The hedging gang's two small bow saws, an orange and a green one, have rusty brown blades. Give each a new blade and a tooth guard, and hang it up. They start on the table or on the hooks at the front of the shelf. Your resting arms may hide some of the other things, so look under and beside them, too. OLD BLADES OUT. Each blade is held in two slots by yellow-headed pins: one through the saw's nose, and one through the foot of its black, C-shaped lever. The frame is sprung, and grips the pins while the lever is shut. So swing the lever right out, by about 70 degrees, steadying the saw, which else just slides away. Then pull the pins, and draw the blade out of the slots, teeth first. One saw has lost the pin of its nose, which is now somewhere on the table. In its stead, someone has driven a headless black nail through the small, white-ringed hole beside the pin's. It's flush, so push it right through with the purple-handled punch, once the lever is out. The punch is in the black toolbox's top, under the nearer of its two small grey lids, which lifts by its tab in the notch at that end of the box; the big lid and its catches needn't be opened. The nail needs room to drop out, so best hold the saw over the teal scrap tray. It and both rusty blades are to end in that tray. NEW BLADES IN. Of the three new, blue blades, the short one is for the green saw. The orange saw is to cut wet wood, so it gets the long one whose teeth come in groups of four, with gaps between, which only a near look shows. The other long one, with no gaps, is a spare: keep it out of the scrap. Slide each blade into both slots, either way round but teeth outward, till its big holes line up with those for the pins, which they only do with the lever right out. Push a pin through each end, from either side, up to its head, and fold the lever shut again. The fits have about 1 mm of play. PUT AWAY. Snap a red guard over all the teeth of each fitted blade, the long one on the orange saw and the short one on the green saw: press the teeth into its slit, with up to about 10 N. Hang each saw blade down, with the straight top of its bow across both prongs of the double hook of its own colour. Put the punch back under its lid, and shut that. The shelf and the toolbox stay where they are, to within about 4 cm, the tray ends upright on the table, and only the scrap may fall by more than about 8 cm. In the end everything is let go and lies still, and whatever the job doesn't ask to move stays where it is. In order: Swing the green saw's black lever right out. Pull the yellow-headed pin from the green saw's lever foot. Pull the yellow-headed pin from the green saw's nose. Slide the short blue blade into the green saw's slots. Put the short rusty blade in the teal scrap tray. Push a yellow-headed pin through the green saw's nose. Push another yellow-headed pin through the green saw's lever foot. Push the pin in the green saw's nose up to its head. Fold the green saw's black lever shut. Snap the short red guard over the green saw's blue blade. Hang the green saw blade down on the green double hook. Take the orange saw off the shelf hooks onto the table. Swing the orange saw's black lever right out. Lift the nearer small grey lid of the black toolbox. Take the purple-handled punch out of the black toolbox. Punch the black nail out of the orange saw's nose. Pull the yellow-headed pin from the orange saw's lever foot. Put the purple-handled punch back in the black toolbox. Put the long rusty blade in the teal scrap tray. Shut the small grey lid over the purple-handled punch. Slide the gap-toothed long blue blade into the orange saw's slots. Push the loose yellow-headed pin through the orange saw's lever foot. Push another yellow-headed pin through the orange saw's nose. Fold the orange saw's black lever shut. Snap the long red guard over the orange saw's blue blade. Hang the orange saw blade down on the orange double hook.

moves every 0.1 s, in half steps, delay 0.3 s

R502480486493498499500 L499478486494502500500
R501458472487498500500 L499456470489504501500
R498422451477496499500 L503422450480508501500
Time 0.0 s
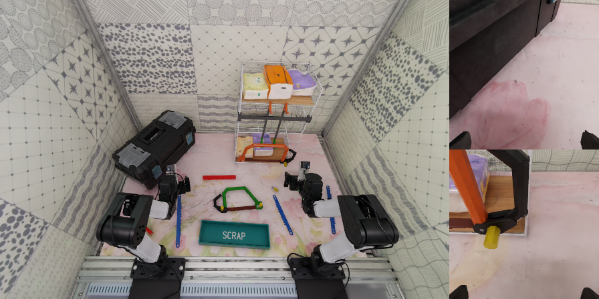C551 R589708378506545589599506490093 L440707373492549587599496511093

R493402438470494498500 L508402436472510502500
R484408426460492497500 L516408424462512504500
R479432408447492497500 L521426408451512505500
R473458393439492498500 L529448396442514506500
R467462385437492496500 L529452390439512506500
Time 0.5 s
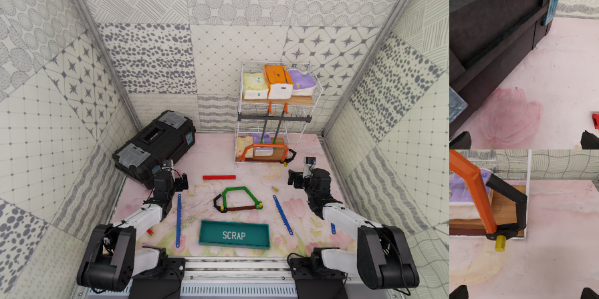C551 R589691373506548587599506490093 L440690369494550586599496509093

R468454380440492496500 L526444387441510507500
R473446382441496494500 L523434388444508507500
R478438381444498494500 L517428388448506508500
R481436381444500494500 L513428390450504509500
R482440379444500494500 L511432389448502511500
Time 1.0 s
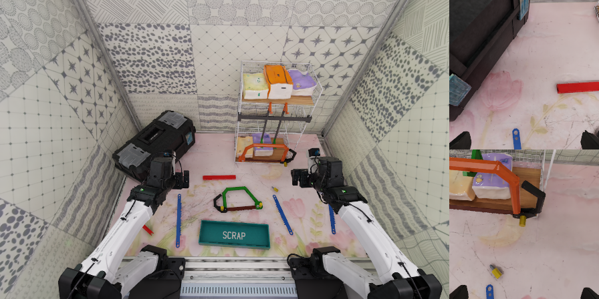C551 R582673357500568573600503497093 L448669357502568573600498499093

R485440379446502493500 L509432389448502511500
R498468404457504492500 L495462414460498510500
R512494431470506492500 L481492436470494511500
R521514454478508492500 L474518454478492510500
R513508472487506494500 L478514470485494508500
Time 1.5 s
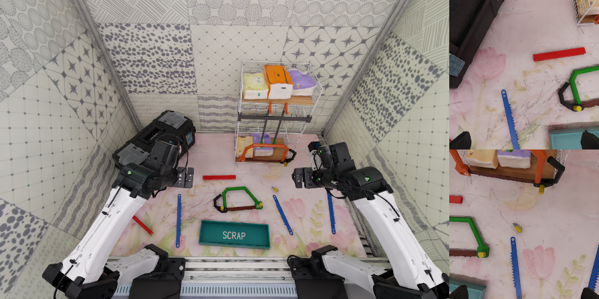C551 R574654340497584554600502503093 L456648343507582557599498490093

R510500485494504495500 L483504483493496505500
R508496491 L486500488496496505500
R505492494 L491498492
R503492497 L493496496
R501494498 L496494499
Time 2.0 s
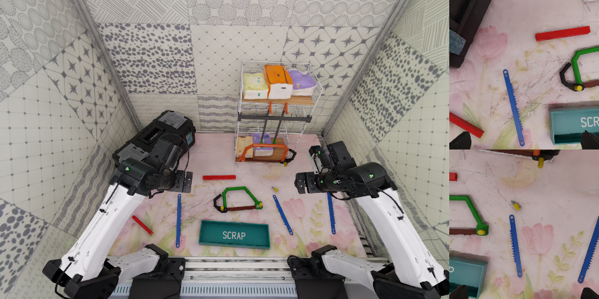C551 R576655333501590544600499500093 L455648337504588547600500492093

L499496502
hold
hold
hold
R482522508502494501500
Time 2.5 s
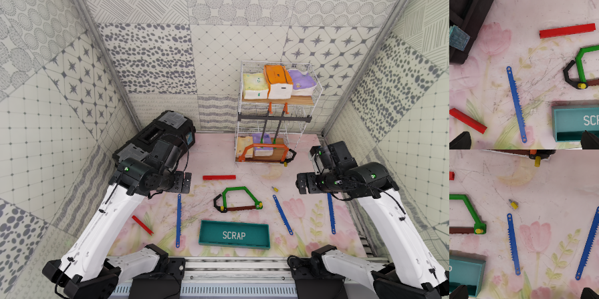C551 R576654333502590544600498499093 L453648337502588547600502493093

R466542515500486503500
R452566522499482502500
R446576530499480502500
R439576534500478503500
R453554531503482503500
R451554532503482505500
R447558531503480505500
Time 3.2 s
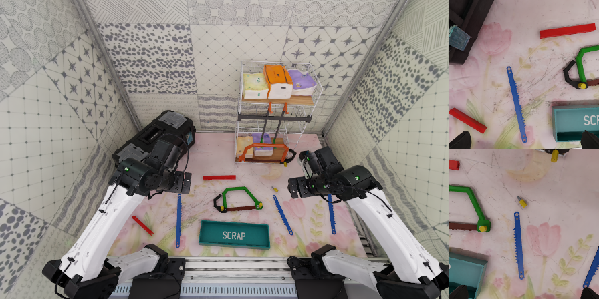C551 R571663334499591542600497508093 L453648337502588547600502493093

R439574532500476503500
R449560525500478503500
R450560528502478504460
R447560528502478504460
R438574529500474503463
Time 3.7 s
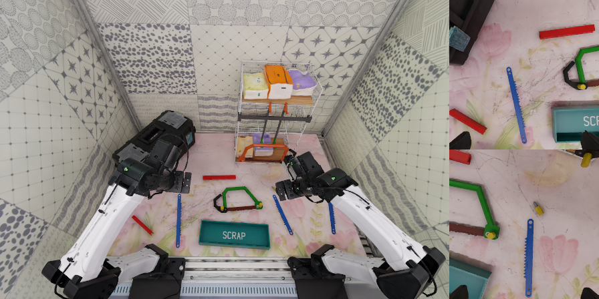C551 R563674338495591541598497519093 L453648337502588547600501493093

R449562522499478504484
R452562522500478506491
R447562525502478504500
R438576526500474503500
R450564518499478502500
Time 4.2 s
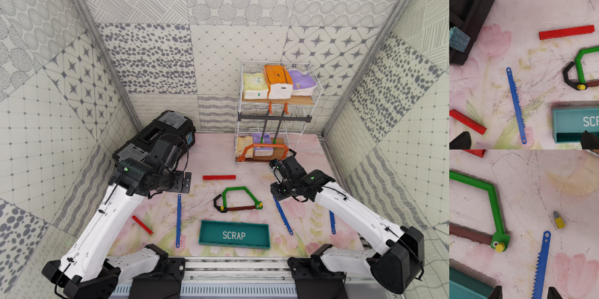C551 R556685342491592539596497529038 L453648337502588547600501493093

R453562518499478504500
R455558519500478506500
R452566516500478506500
R457566510497478503500
R465546507499482504500
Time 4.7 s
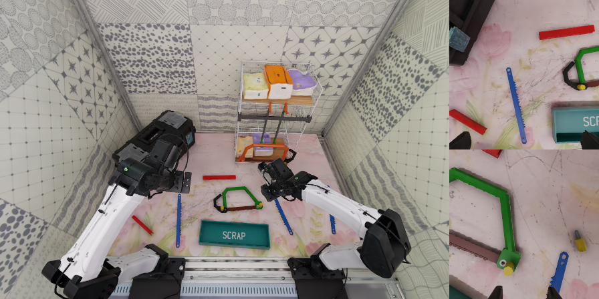C551 R548695346487592537592497539038 L453648337502588547600501493093

R475538508502486504500
R483538504500490503500
R487542500499492502500
R490542497496492502500
R491540495496494502500
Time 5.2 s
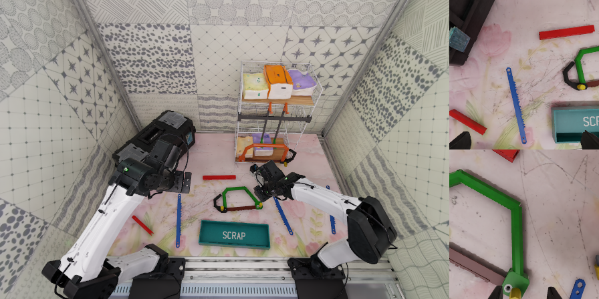C551 R542704350483591537588497547038 L453648337502588547600501493093

R492536493496494502500
R492538493496494502500
R494538492496494502500
R495534490496494502500
R496528489496494502500
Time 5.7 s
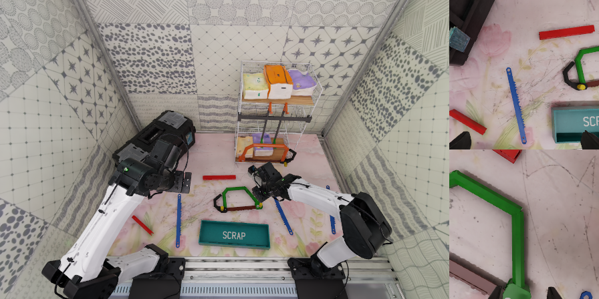C551 R541708351483591537588497548038 L453648337502588547600501493093

R496522489496494502500
R496522489496494502500
R498522487494494500500
R499520489496494499500
R498512493
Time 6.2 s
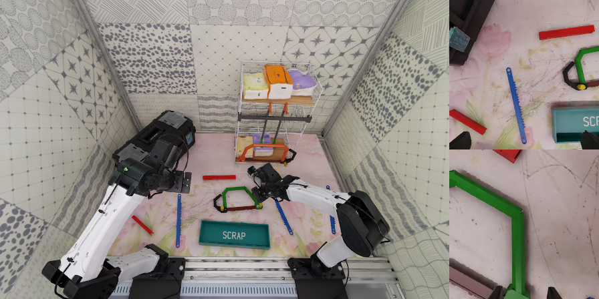C551 R540710352482591538588498548038 L453648337502588547600501493093

R498504496
hold
hold
hold
hold
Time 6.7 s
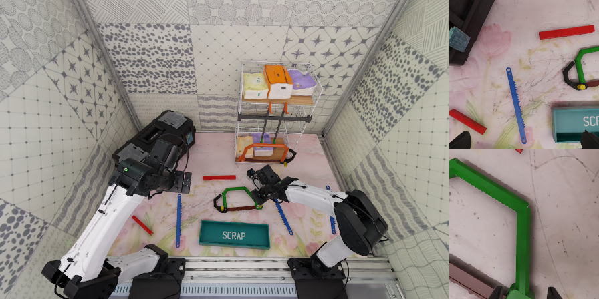C551 R540712350481592535586499550038 L453648337502588547600501493093

R502512501
R497526503
R496536505
R495538506
R495526509
R492518512
R492514512
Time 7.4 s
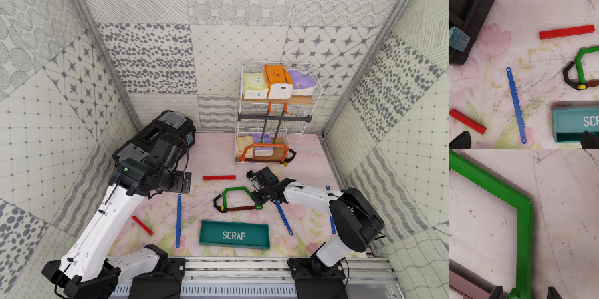C551 R540717350482592534586498551038 L453648337502588547600501493093

R494514510
R496516507
R498516506
R498516506
R498512506
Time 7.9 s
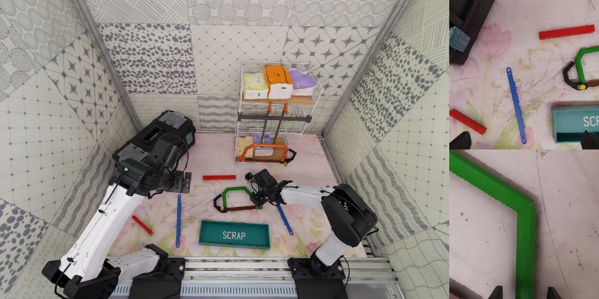C551 R539721351481592535586499551038 L453648337502588547600501493093

R498506506
R499502504
hold
hold
hold
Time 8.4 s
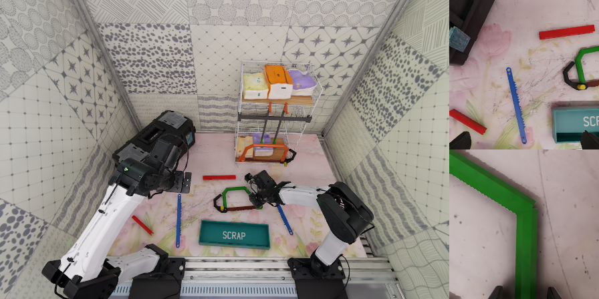C551 R539724351481592535586499551038 L453648337502588547600501493093

hold
R502500501500502500462
R502500501500502500462
R502500501500502500484
R502500501500502500485
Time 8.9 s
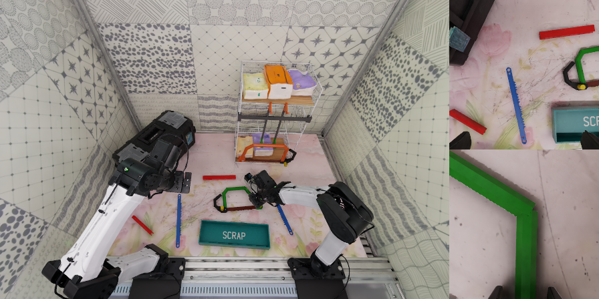C551 R539724352481592535586499551038 L453648337502588547600501493093

R500500500500502500485
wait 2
R500488500
R500474500
R500454500
R500432500
R506418502502506501490
R508408512505512504490
R518422518508528507490
R530438520508540507490
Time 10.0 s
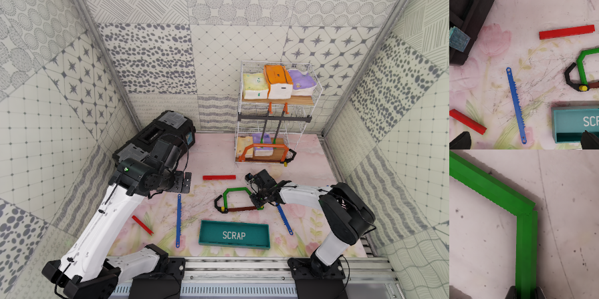C551 R540723350482593533586499550015 L453648337502588547600501493093

R536470520506542505490
R534492519506540505490
R525510517507528504490
R514514517509518505490
R502510523510510506490
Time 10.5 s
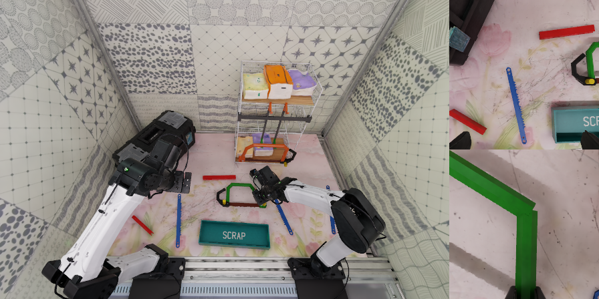C551 R543715350488593535593498537015 L453648337502588547600501493093

R495506527512508508490
R495504527510506506490
R496502526510506506490
R498500524510504506490
R498500524509504505490
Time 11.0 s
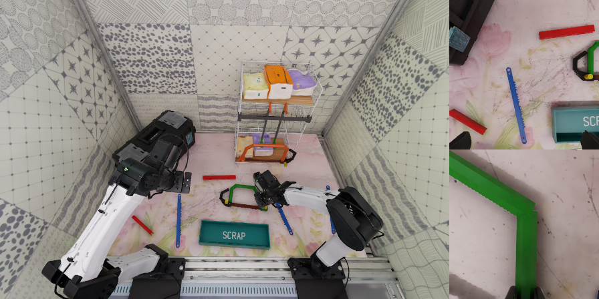C551 R546721349492593535596498529015 L453648337502588547600501493093

R499504520507504504490
R500500518506504502490
R502498513504504501490
R505496510
R506496508
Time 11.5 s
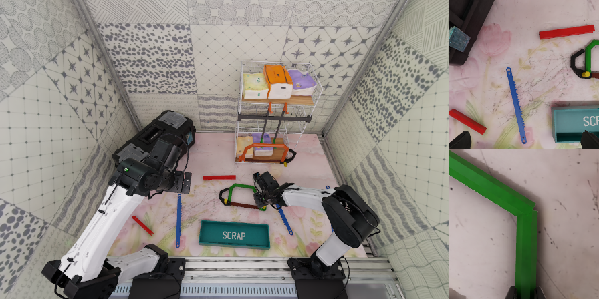C551 R545723350490592537596499528015 L453648337502588547600501493093

R506496508
R506496508
R506496508
R505496507
R503496505
R499496504
R500498503
R499498502
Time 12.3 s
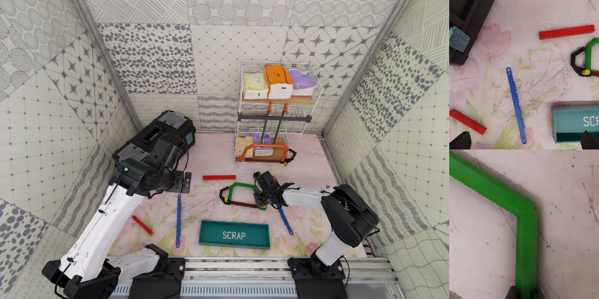C551 R545723351491592538596499527015 L453648337502588547600501493093

R497496503
R499498502
R499496502
R499496502
R499498502
hold
R499498502
hold
R497498500
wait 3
R497498500
L515518507497500500500
L530538518494502500500
L545556528493502502500
L555562540494500500500
L554558544496498499500
L555556547500496497500
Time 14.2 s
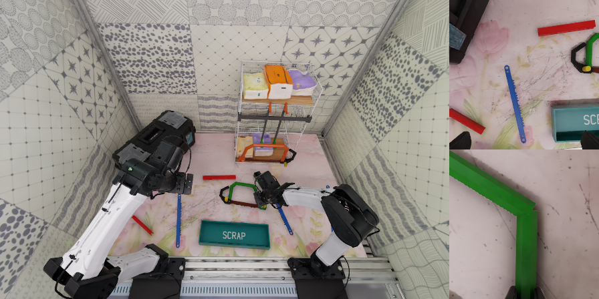C551 R545723352491592539596499526015 L455650337502589546600502492093

L555556547500496497500
L556556545500498497500
L557558547497498497460
L557560547497498497460
L557560544497498497460
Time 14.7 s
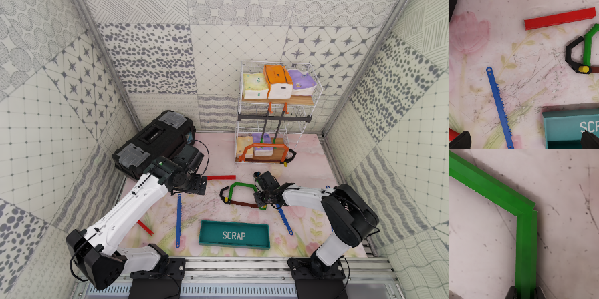C551 R545723352491592539596499526015 L466665343501593538599503489093

L560562541497500497480
L560562541495500496490
L560562538495500496500
L560564538494500498500
L561562539495500496500
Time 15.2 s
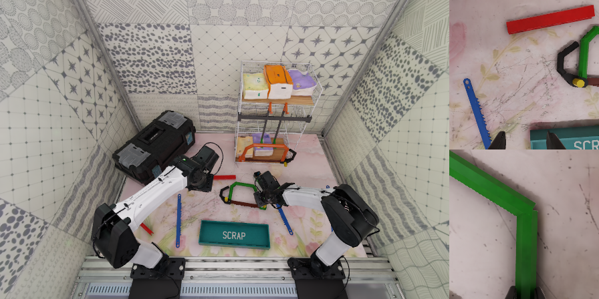C551 R545723352491592539596499526015 L476678350501594533599504488035

L561560539495500496500
L561554542497500495500
L559544542500500494500
L552538537500498494500
L544530532500498494500
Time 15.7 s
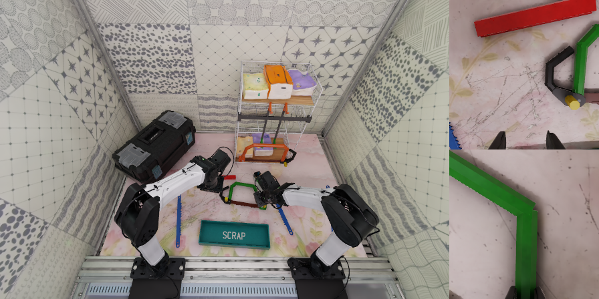C551 R545723352491592539596499526015 L485693356499596526599504486035

L534520524
L526518519
L520518514
L515520513
L511524509
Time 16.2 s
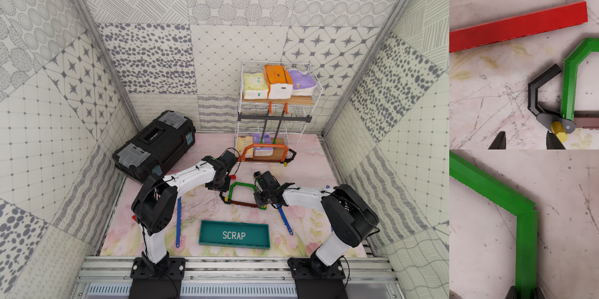C551 R545723352491592539596499526015 L492701360501597524599503486035

L508528507
L506532502
L504534501
L503530500
L503522500
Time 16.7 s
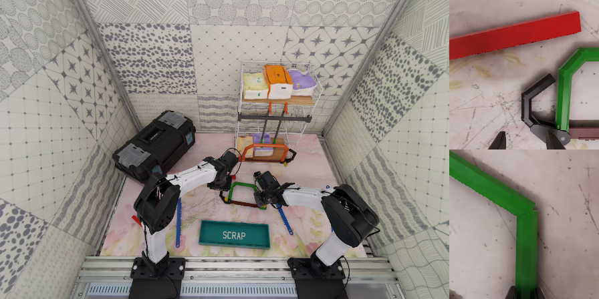C551 R545723352491592539596499526015 L494703362503596526599501486035

L501516498
L501516498
L500516497
L500516497
L500514497
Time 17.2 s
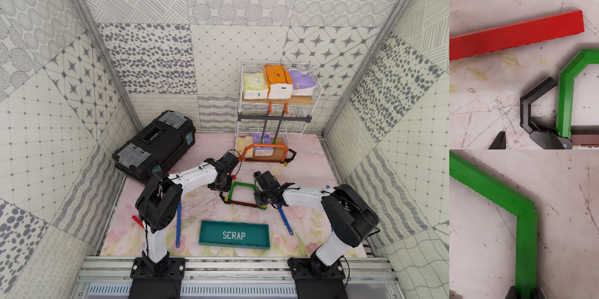C551 R545723352491592539596499526015 L494705362503596526599501486035

L500508497
hold
hold
hold
L499512502
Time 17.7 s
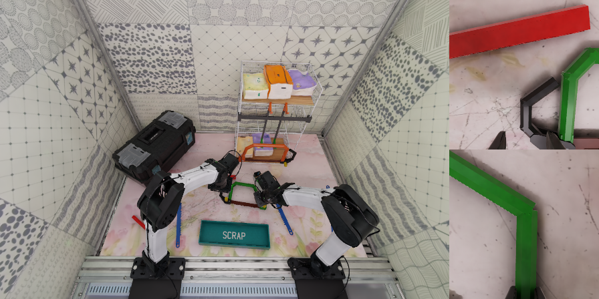C551 R545723352491592539596499526015 L494707362502597525599501487035

L496524505
L498536506
L499538507
L502526507
L502518510
L502514510
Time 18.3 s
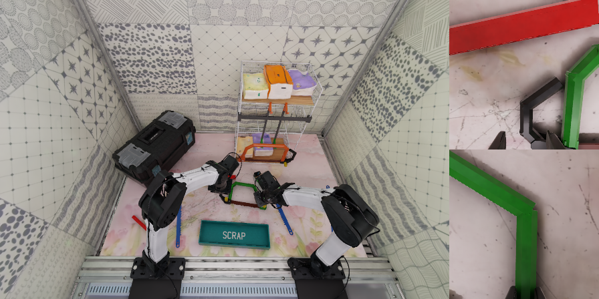C551 R545723352491592539596499526015 L494711362501597524599502487035

L502514510
L499518507
L499518507
L498518506
L498512506
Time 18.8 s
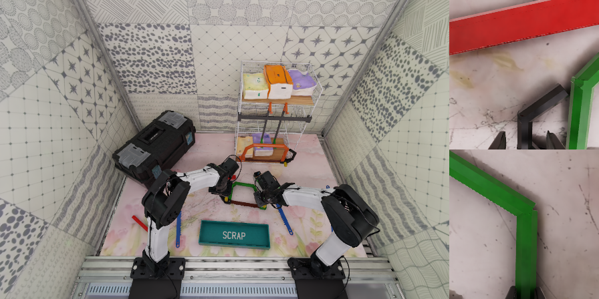C551 R545723352491592539596499526015 L495715362502597525599501487035

L498506506
L499502507
L498500506
L496500505
L496500505
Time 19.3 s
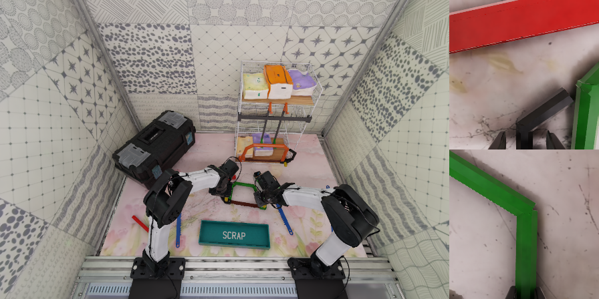C551 R545723352491592539596499526015 L495718362502597525599501487035

L496500505
L497500503
hold
hold
hold
